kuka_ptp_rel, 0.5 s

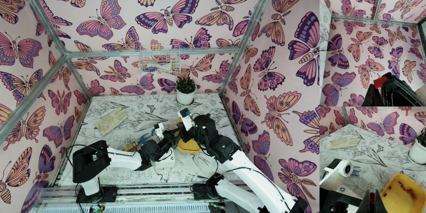R joints 35 49 52 -33 1 -1, 245 -135 286, 72 49 -48, 57 -82 1, 8. L joints -69 103 48 67 -18 -91, 233 -140 263, 64 -75 18, -6 19 98, 0. Camera -134 -38 874, 65 0 -76, -2 -100 -2

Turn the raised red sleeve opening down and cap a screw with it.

R: PTP_REL {A1 0.10, A2 -0.12, A3 -0.06, A4 -0.04, A5 0.08, A6 0.06}
R: GRIP(6.4)
L: PTP_REL {A1 -2.14, A2 0.42, A3 1.02, A4 -0.39, A5 -2.09, A6 0.59}
